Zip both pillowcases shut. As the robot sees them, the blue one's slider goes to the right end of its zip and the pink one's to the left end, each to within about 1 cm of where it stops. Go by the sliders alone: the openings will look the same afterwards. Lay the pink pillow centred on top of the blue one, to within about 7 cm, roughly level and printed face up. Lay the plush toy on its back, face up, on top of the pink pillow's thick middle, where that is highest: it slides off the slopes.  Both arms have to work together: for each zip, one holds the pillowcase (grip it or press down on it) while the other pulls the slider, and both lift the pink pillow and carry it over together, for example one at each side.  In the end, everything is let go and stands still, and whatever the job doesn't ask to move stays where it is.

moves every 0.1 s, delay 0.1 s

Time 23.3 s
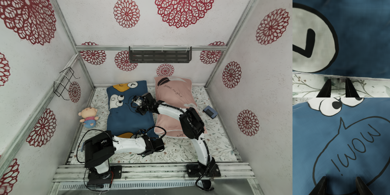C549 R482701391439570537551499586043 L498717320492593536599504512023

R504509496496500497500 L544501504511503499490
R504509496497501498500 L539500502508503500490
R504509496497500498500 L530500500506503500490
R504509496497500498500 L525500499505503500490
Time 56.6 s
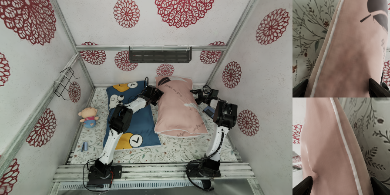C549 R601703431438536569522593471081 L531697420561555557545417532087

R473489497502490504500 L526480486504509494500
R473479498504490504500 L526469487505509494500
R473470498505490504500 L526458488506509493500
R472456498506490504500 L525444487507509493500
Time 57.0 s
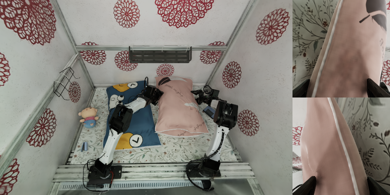C549 R602703431438537570522593471075 L532697420561554557545416531084

R471442498507490504500 L525431487508509493500
R469430498508489504500 L522417486510509493500
R467440498508488504500 L521424485509509494500
R465453497507487505500 L520433484509509494500
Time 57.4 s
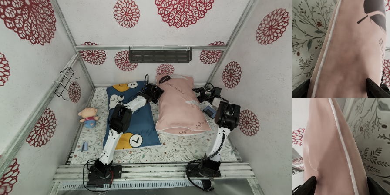C549 R603695431440537572523593472075 L532690420562554557545416531083

R462453496506487506500 L518427483510508494500
R458449494505487507500 L513421482510508494500
R458453494505487507500 L514425483510508494500
R459457495506487506500 L514430483510508494500
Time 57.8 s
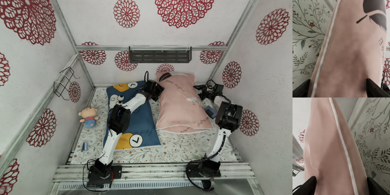C549 R603687431441535573523594474075 L532683420562553558545416529082

R455451495506487506500 L511425483511508493500
R449449494505486506500 L504426482509508494500
R450454494505486506500 L505431483509507494500
R447446493506487505500 L501428482509508494500
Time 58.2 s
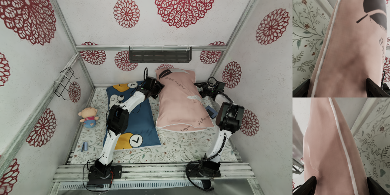C549 R601679431440533573523594476075 L530675419562552558546415528082

R445446492506487505500 L499432481509508494500
R443446491506487505500 L496434480508508495500
R448455493505487505500 L501442481508508495500
R454463494505487505500 L508451481507508494500
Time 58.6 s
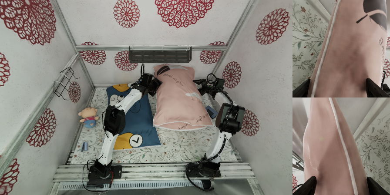C549 R596670430440532573523595478075 L525666419562551560546415526082

R461471495505488504500 L515459482506508494500
R464476494504488504500 L517463482506508494500
R464476494504488504500 L517463482506508494500
R464476495505488504500 L517463482506508494500
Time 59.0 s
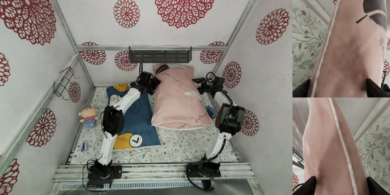C549 R594668430439531573523595478075 L523664419561551560546415525082

R464475495505488504500 L518463483506508494500
R464475495505488504500 L518462483506508494500
R455476494506488504500 L509465480507508494500
R446477492507487504500 L499467478508507494500
R434480490508486504500 L487470475508506494500
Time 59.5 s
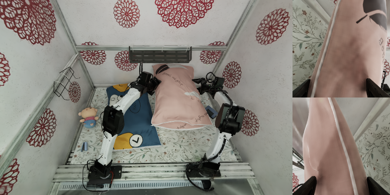C549 R593668430439532573522595477075 L522664418561552560546415526082

R427482489508485504500 L480470475509506494500
R425481489509486504500 L479470477511506493500
R427479489511486503500 L480470478512506493500
R428478488511487503500 L481469479512506493500
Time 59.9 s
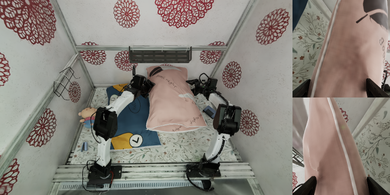C549 R580671428436532570523595478075 L510667413559553562546416528082

R429476488511487503500 L481467480513506493500
R428474489511487504500 L481465481512506494500
R428473488510487504500 L480464482512507494500
R428473488510487504500 L480464482511507494500
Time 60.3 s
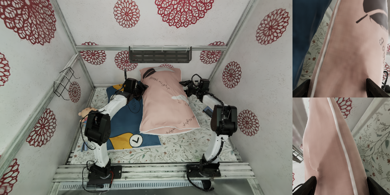C549 R567672426434531568524595480075 L497668409557551565545415528082

R428473486509487504500 L480465481511507494500
R428474485509487504500 L480466481510507494500
R429475485509487505500 L480466481510507495500
R429475484509488505500 L480467481510507495500
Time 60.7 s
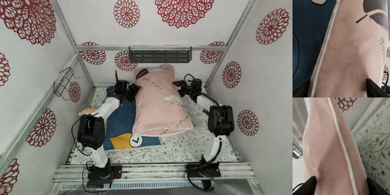C549 R554671425432531566525595482075 L484668406555551567544415529082

R429475484509488505500 L479468481510507495500
R428476483508488505500 L479469480510507495500
R428476484508488505500 L479469481509507495500
R428476484508488505500 L479470480509507496500
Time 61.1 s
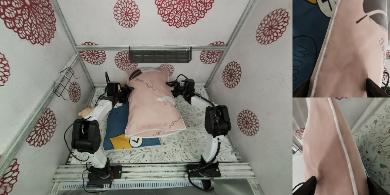C549 R540671423430531565526595483075 L471668403553550568543414529082

R429475485508488506500 L480470480509507496500
R428474486509488506500 L480471479508507496500
R428474488509488506500 L481471479508507495500
R427477489509488506500 L481473478507507495500
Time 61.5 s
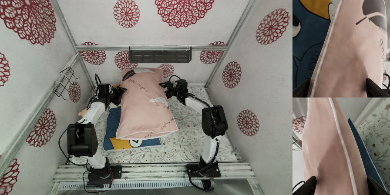C549 R527670420428531562527595484075 L458667400551549571542414529082

R427482489507488506500 L481477477506507496500
R427487488506489506500 L481480477505507496500
R428488487505489506500 L482482476504508496500
R428487486505489506500 L482482476504508496500
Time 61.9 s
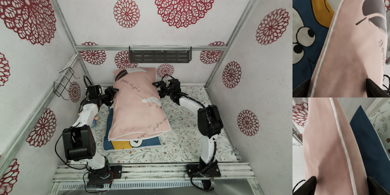C549 R514668418426529560527595487075 L445666397548548573541413529082

R428487486505489506500 L483482476504508496500
R432496486504490506500 L487489476503507496500
R437504486503490505500 L492495477502507495500
R449504488503491505500 L503495480502508495500
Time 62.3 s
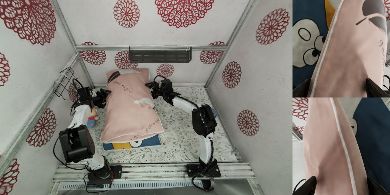C549 R500669417424530557528595487075 L432668394546548575539414531082

R459508489504492505500 L512499483502509495500
R467508491504493505500 L519499486503510495500
R469509491505493505500 L521500488503510494500
R469510490505493506500 L520500490504510495500
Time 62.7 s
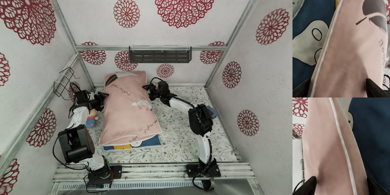C549 R496674416424533556529594485075 L429673391546550573538414534082

R469507489505493506500 L519496492504509495500
R469505489506493506500 L518495493505509496500
R469504489506493506500 L518494494505509496500
R469505489506492506500 L518495495505509496500
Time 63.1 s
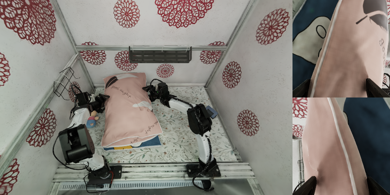C549 R497678416424533556530594484075 L429676390546551573538414535082

R469506489506492506500 L518497495505509496500
R469508489505492506500 L518499495505509495500
R469508488505492506500 L518499494504509495500
R469507488505492506500 L518498493503509495500
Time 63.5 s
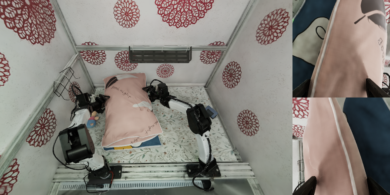C549 R496679417424532556529595485075 L429677390547549574539414533082

R470507487504492505500 L518498493501508495500
R470506487504492505500 L517499493501508495500
R470506486503492505500 L517499493501508495500
R470506486503492505500 L517499492501508495500
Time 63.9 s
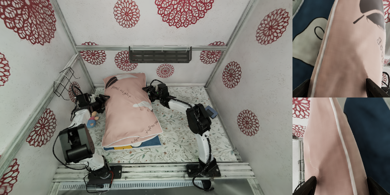C549 R496679417424531557528595486075 L430677390547548574539413531082

R470506486503492505500 L517499492500508496500
R470506486503492505500 L517498492500508496500
R470506486503492505500 L517499492500508496500
R483503493502496503517 L509499496500504498511
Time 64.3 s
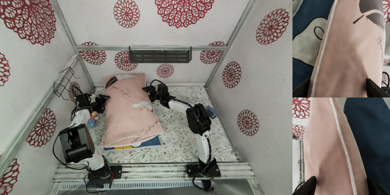C549 R496679417424531557528595486075 L430677391547547574539413531082

R497501499500499500517 L502500499500501500511
R500501500500500500510 L499501500500499500506
R504502499500499500500 L491502495498500500500
R509499500500498500500 L485503490498502501500
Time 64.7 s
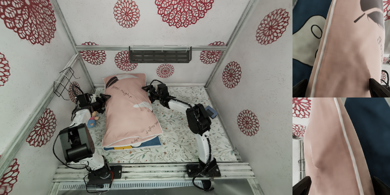C549 R496679417423531556528595486091 L431677391549546574539412529092

R517499500 L472503483497502503500
R525498502 L461502478496500505500
R530500501 L463504472495499513500
R535500503 L473505469495501521500
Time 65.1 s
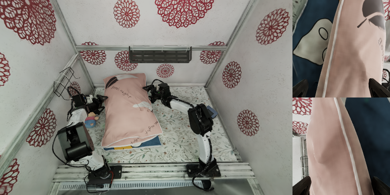C549 R499677414421531553527595486092 L424678388550548572541414529092

R536501502502502498500 L481505466495503526500
R535502501503502498500 L481501463496503530500
R535506500502502498500 L475499463497502532500
R535509500502503497500 L471502463497502533500
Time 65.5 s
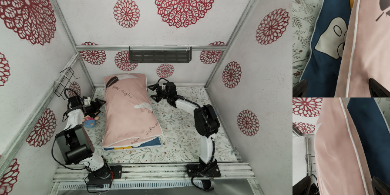C549 R508673413420529552526596486092 L420680380543560568558424529092

R536509501501503497500 L468509463496501533500
R536508501502503497500 L467515461495501532500
R537507502502504497500 L465518461494501532500
R538508502501505497500 L463517462494501532500
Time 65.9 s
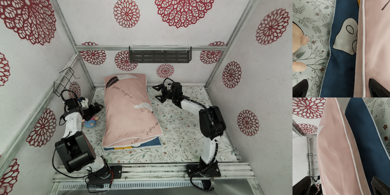C549 R517672411420529552526596487092 L414682372527569567578444526092

R528510504501505497500 L462517464495501533500
R518513506500504497500 L462517464495501533500
R510516507500503497500 L462515467496501532500
R509518507500503497500 L463511472497501530500
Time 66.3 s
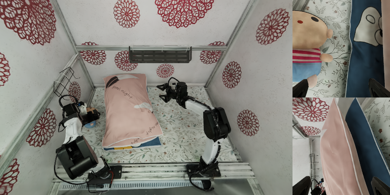C549 R523669410420528553525596487092 L406689363511577563591467525092

R508518507500504496500 L466507477498500527500
R508518507500504496500 L473502483498499520500
R508516508499504497500 L478501484498498515500
R507513508499504498500 L482501484499497512500
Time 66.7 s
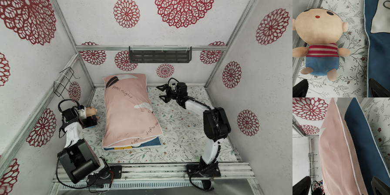C549 R523670409420528553526596488092 L400693359498579561597486521092

R506512507499504498500 L484503481498496510500
R504511506499503498500 L486502482498496509500
R501510503 L486500484498496509500
R500506502 L486501484499496508500
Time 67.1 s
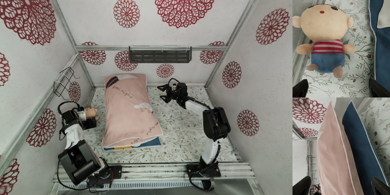C549 R525673411422530555527595487092 L399695356495580560597491521092

L487501483498495508500
L487501484498495507500
L489498487499496506500
L489497489499496506500
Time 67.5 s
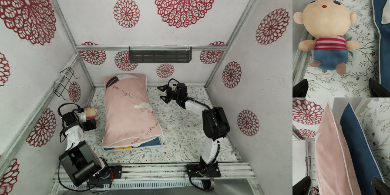C549 R525674412423531556528595486092 L398696354492580559598494521092

L490496489499496505500
L490496490499495505500
L490496490499495505500
L490496490499495504500
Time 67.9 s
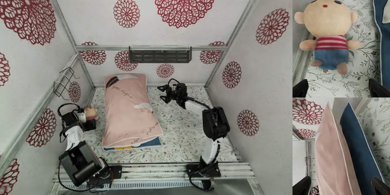C549 R525674412423531556528595486092 L397696354491580559598495521092

L492496491500496504500
L495499494499498502500
L499502496
L500502499
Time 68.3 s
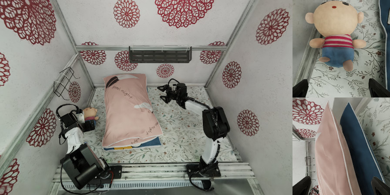C549 R525674412423531556528595486092 L395695352486580559597499524092

hold
hold
hold
hold
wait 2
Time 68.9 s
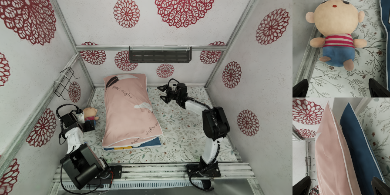C549 R525674412423531556528595486092 L395695351486580558597499524092

hold
hold
hold
hold
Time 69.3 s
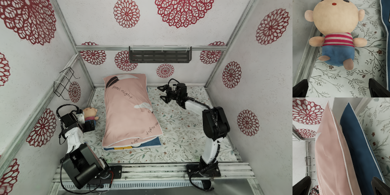C549 R525674412423531556528595486092 L395696351486580558597499524092

hold
L494502509503498502500
L489505518505497503500
L487513525505497503500
L487519527505497503500
L491522526504498503500
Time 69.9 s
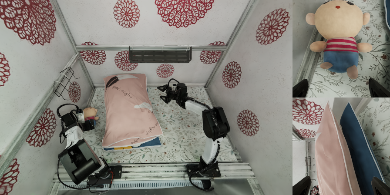C549 R525674412423531556528595486092 L393699355485580559597499525092

L492520524504498503500
L493514521504498503500
L494511516503498502500
L497510512502498502500
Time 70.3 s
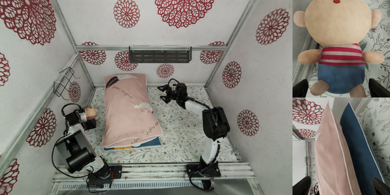C549 R525674412423531556528595486092 L391707361485579559597499525092

L499510509501499501500
L500509507
L500509505500499500500
L501509505
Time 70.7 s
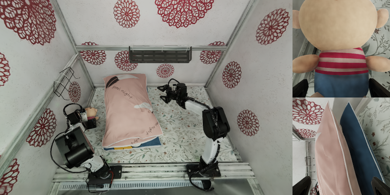C549 R525674412423531556528595486092 L390710363485580559597500525092

L502510505500499499500
L502509505
L501506504
L501502503
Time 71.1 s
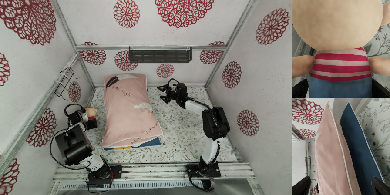C549 R525674412423531556528595486092 L391713363486581558597499525092

L501501503
L501501502
L501501502
hold
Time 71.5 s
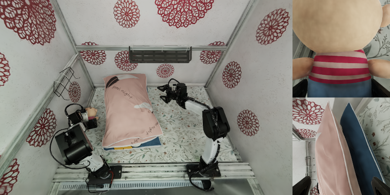C549 R525674412423530556528595487092 L391713364486580559597499525092

hold
hold
L501502499
L501501499
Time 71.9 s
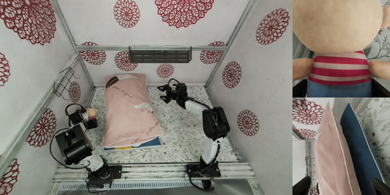C549 R525674412423531556528595487092 L391713364485580559597499526092

hold
hold
hold
L500500500499500500470
L500500500499500500470
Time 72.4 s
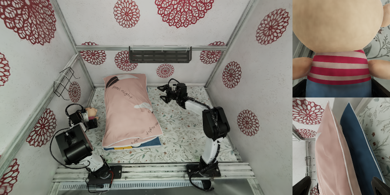C549 R525674412423531556528595487092 L391713364485580559597499526086

L500500500499500500484
L500500499499500500489
L500499500499500500489
L500500500499500500489
L500499500
L500499500
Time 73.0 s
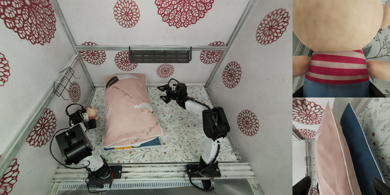C549 R525674412423531556528595487092 L391713364485580558597499526074

L504490493496500497490
L508482487493500495490
L513465486494499495490
L517450487497499497490
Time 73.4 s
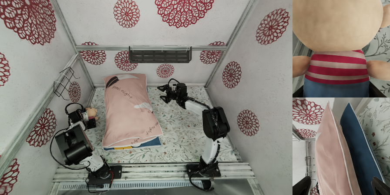C549 R525674412423531556528595487092 L392711363487583554596497526074

L521439492
L523436495503500501490
L525439494
L526443491
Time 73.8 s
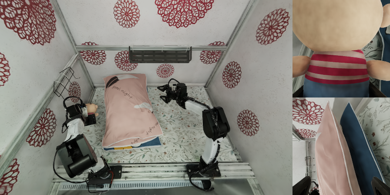C549 R525674412423531556528595487092 L398693362488583554597498525074

L524442491501499499490
L523440491502500500490
L520439491
L519438491503501500490
